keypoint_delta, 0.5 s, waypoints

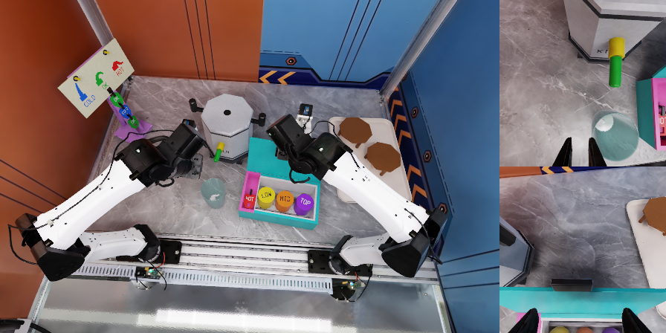R 146 652 416, 11 72 68, 99 1 -17, 68. L -156 686 368, 10 86 51, 98 -1 -18, 15. Camera 913, 2 89 46, 100 -2 0

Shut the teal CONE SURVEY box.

R495498501499496505507495501 L490503496493502499502502498
